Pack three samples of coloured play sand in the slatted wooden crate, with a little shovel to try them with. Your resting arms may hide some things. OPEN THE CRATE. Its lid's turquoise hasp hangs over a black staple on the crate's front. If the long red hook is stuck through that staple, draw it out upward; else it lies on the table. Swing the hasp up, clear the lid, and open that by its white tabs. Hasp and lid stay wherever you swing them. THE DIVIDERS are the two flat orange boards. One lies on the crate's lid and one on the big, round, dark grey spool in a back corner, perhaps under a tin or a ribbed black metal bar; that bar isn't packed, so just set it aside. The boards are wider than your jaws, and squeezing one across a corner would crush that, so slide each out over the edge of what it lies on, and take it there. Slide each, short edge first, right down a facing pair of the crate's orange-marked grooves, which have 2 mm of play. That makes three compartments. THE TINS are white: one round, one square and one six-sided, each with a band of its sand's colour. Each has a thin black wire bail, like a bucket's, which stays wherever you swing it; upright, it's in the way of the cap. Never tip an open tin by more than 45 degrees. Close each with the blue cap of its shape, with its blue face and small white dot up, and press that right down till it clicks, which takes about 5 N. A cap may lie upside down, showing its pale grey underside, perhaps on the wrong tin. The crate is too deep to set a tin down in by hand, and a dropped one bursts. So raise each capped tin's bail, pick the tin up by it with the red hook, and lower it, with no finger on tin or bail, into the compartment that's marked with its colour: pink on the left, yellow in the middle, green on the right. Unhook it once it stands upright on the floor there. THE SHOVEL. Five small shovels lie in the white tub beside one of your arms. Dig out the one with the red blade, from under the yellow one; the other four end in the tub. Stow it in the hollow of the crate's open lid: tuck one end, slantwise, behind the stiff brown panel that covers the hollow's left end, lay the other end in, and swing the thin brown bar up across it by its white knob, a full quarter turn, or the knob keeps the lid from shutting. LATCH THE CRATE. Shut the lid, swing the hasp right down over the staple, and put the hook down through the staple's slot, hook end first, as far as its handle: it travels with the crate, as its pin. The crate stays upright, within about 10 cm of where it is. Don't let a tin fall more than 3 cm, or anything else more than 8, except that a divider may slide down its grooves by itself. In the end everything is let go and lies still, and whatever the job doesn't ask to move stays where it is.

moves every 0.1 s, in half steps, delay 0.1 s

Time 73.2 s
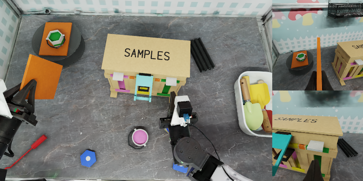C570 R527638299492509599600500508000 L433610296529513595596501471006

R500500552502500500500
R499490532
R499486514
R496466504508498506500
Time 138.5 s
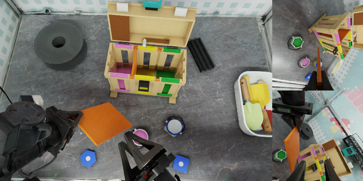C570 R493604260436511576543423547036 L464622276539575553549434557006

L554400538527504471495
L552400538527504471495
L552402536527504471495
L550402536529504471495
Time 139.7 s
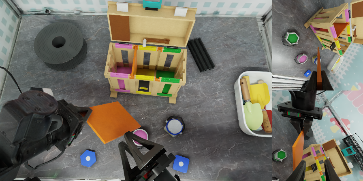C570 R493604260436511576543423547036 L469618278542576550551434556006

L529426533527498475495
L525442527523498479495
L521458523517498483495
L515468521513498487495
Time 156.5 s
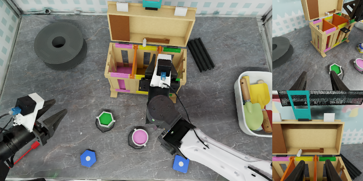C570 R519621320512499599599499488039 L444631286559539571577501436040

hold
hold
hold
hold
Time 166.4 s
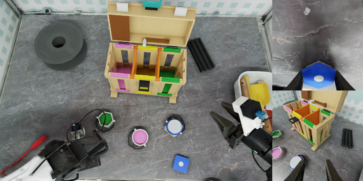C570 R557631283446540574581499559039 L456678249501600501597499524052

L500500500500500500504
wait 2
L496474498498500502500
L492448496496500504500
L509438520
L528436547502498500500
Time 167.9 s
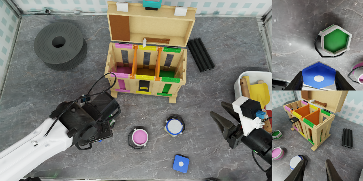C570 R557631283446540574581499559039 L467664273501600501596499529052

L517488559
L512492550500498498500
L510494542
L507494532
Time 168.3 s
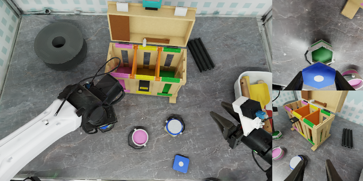C570 R557631283446540574581499559039 L469664282501600502595499531052

L507502520
L507508512
L506512508
L504516508
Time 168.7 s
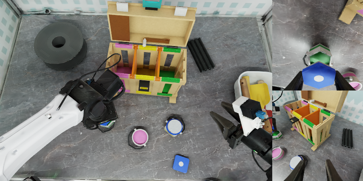C570 R557631283446540574581499559039 L470664283501600501595499530052

L504520506
L502524504
L502520506
L504514506
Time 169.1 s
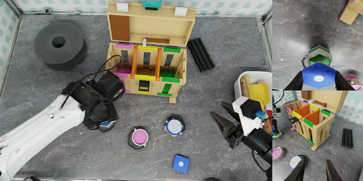C570 R557631283446540574581499559039 L470667283501600501595499530052

L504506506
L504504506
L502504504
L502504504
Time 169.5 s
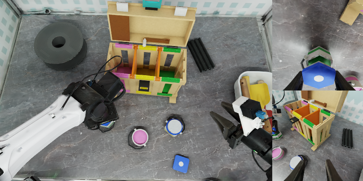C570 R557631283446540574581499559039 L470667283501600502595498530052

L500504504
L500504502
hold
hold
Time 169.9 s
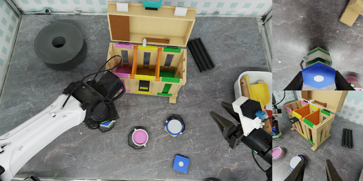C570 R557631283446540574581499559039 L470668284502600502595498530052

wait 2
L500504500
L502508502
L502512500502500502500
L504512500
L504516500
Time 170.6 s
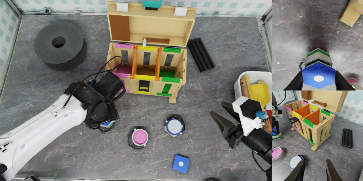C570 R557631283446540574581499559039 L470669284501600501595498530052

L504518504
L502522504
L500522502
L500518502
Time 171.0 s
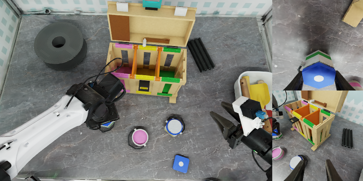C570 R557631283446540574581499559039 L470672284502600501595498530052

L498522496
L496526494
L492530490
L492530490498500504500
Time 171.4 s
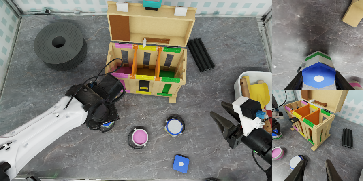C570 R557631283446540574581499559039 L470672284503600503595496530052

L492530490496500506500
L492528490496500506500
L492528490496500506500
L492528490496500506500
L492528490496500506500
L492528490496500506500
L492528490496500506500
L492528490496500506500
L496516494498500504490
L498502500500500500490
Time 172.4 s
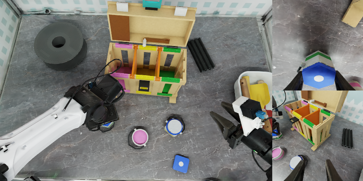C570 R557631283446540574581499559039 L470672284503600503595496530052

hold
hold
L502504498500500500516
L502502498500500500516
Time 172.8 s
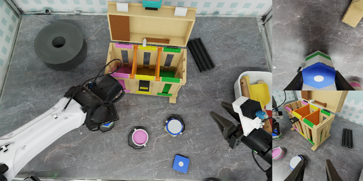C570 R557631283446540574581499559039 L470672284503600503595496530055

L502502498500500500511
L502502498
hold
hold
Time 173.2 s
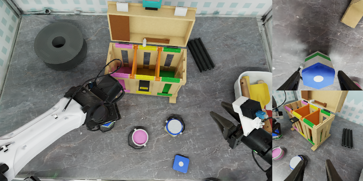C570 R557631283446540574581499559039 L470672284504600504595495530066

hold
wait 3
R482514505499508484500 L492472500504504502500
R464530510499514468500 L486444503510506504500
R440536507498512460509 L470432507522512503500
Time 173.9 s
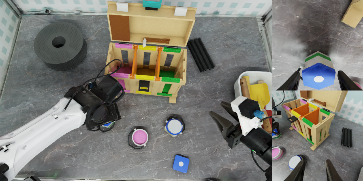C570 R550634282447545572578492562041 L469671283503600504596496529066

R446534508500516458509 L461422518536518500500
R471524515500522464505 L461432522540518500500
R471522515503520468505 L453448518538518504500
R463512516505516470505 L451458518536518504500
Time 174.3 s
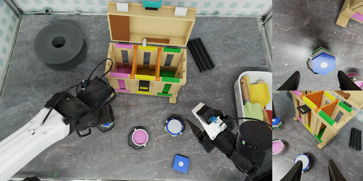C570 R541641281456556570575480563049 L465663283505598517597491521066

R448502512507510472500 L453458518536518504500
R441496513509506474506 L455452520540518502500
R439494513509506474506 L457448522542520502500
R436494509509504476500 L457450522542520502500
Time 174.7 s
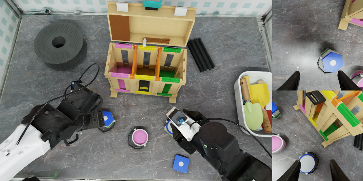C570 R529648279465566566567469567057 L458659283507595530599489512066

R432496507507504476505 L457450522542520502500
R432502505505502474505 L459448522544520502500
R436506503503502474500 L461450520542520502500
R436510499503502470506 L463446520542522500500
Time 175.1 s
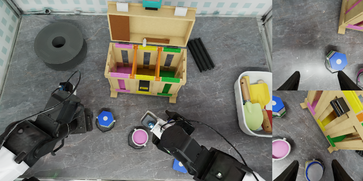C570 R516651279472571564559460570061 L451654283511589544599487501066

R436514495501500468506 L463446520544522500500
R440514493501500468500 L469448519542522500500
R442516493500500466505 L473446517542526498500
R440518493500498464505 L473444517544528498500
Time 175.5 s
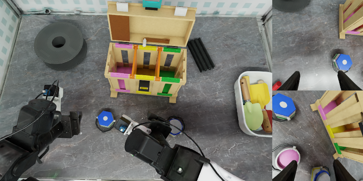C570 R504655277481576562549452573069 L443649284514581557599488492066

R444518493500498466500 L477444515542528498500
R444520491500498464500 L479442513544530498500
R445522488500498460500 L481438515546532498500
R447520488500498462500 L481442515544530498500
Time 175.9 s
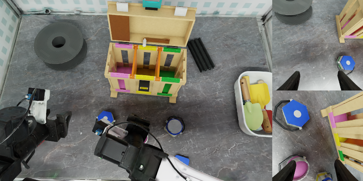C570 R488659277491579561537446576071 L435644284520570569598489482066

R449522488500498460500 L481438513548532500500
R457520488500498460500 L485436513548532502500
R460518490500498462500 L486436511546532502500
R483512489501498468500 L500444510540530502500
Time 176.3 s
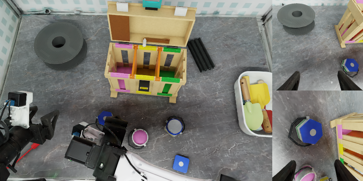C570 R477663276499580560528443577071 L428640285525559577597491476066

R493510488501498472500 L500448510536526504500
R498506492503500476500 L500452508534522504500
R490506492503500478500 L494452508532518505500
R490508492503498480500 L492456508530516507500
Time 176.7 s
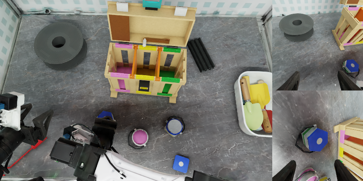C570 R473664276504581559524442578071 L426637285530552580595492470066

R496506490503498482500 L496458508528516507500
R500506492503498482500 L498462506526514507500
R500504494503500484500 L498466506524514505500
R498504494503500484500 L496468506522512505500
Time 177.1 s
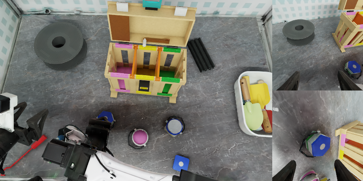C570 R469665275506581559521441578071 L424635285532547582594495467066

R498506492503498484500 L494466508522512505500
R504504492503498484500 L500468508520510505500
R510504492503500486500 L504470506518510507500
R512502493503500486500 L506472506518508507500
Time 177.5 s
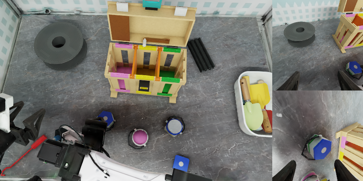C570 R468666275507581559519441579071 L423634286533545583594495465066

R512500495503500488500 L504472506516508507500
R510500496503500488500 L504474506516506505500
R512502495503500488500 L504472506516506505500
R510502496504500490500 L502476504512504505500
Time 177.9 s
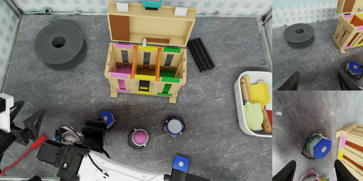C570 R468666275509580559518440578071 L423633286534543584593498463066

R508502496504500494500 L502484502508504504500
R504498500 L500492502
L500494500
L500496500
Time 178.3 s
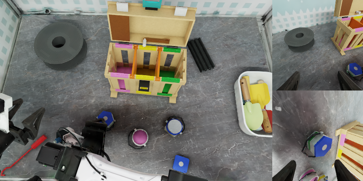C570 R469666274512579560516439577071 L423631287535540585592500462066

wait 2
R495518512
R491536522500500506500
R495548528
R504554534498498502500
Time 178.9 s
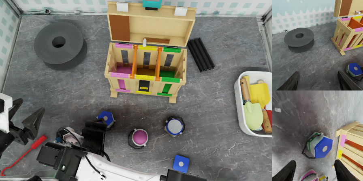C570 R468669275510579561517438577071 L423631287535540585592500461066

R510540536498500498500
R512526534498498496500
R509502522
R507484512496498496500
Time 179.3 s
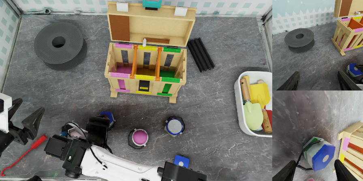C570 R471672280512579560516438577071 L423631287535540585592501461066

R506472510
R505460512
R507460520
R509460526
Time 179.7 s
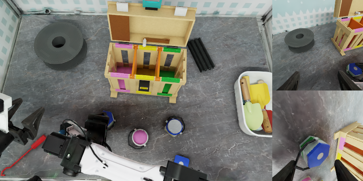C570 R470668281513579560516438577071 L423631287535540585592501461066

R511460532498498500500
R510464534
R512470534
R507468532
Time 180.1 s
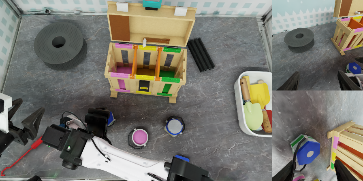C570 R472664285514579560516438577071 L423631286535540585592500461066

R503470528
R503478518
R503482516
R503488518
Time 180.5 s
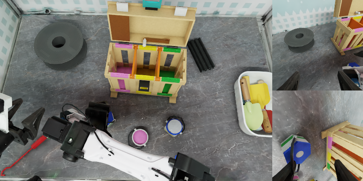C570 R472662289513578561516438577071 L423631286535540585592500461066

R505488522
R505486524
R503488520498498504500
R499490514
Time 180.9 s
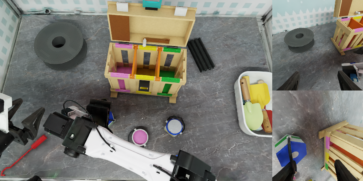C570 R473661291514578561515438577071 L423631286535540585592500461066

R496490508498498506500
R496490506498498506500
R496490506498498506500
R496490506498498506500
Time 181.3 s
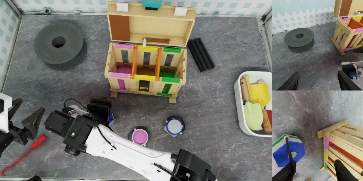C570 R473661292514578560515438577071 L423631286535540585592500461066

R496490504
R498490502
R498490500
R500490498
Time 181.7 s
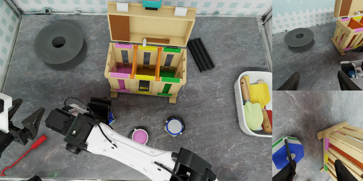C570 R473662292513579560515439578071 L423631286535540585592500461066

R500490498
R502492500
hold
hold
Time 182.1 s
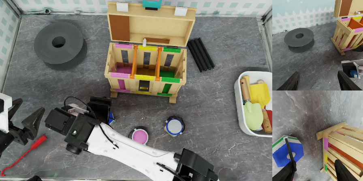C570 R473660292511579560516439578071 L423631286535540585592500461066

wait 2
R499486480498500498500
R498472460498500496500
R496464448494496500500
R490458444492492506500
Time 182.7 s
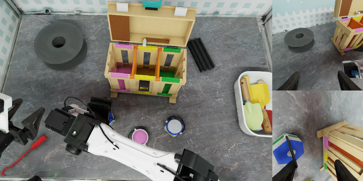C570 R473659290512580559515440578071 L423631286535540585592500461066

R522472453482484507500
R557490465474478503500
R559506477476478501500
R554510492476478501500
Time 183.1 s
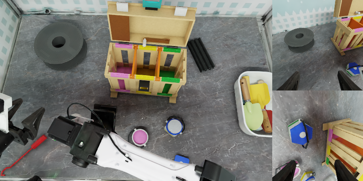C570 R483654283507586551508449586071 L423631286535540585592500461066

R550516492476476501500
R561522483474472497500
R569518481472470497500
R567512483472470499500
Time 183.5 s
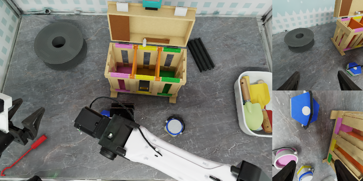C570 R496656282504592539499461592071 L423631286535540585592500462066

R565512483472470499500
R565514481472470499500
R569518479470470499500
R567518477470470497500
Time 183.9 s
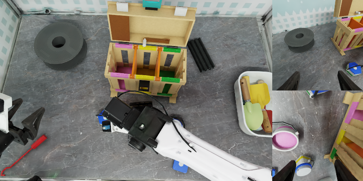C570 R508657281502596530490471595071 L423631286535540585592500462066

R569518479470470497500
R569518477468470497500
R567518475470470497500
R547514474474476497500
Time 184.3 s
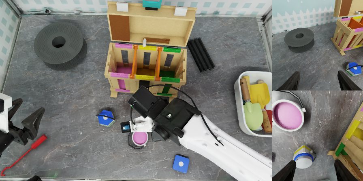C570 R520658281499598519481482596071 L423631286535540585592500462066

R539514472476478497500
R533514475478480497500
R537514476478484497500
R535512476480486497500
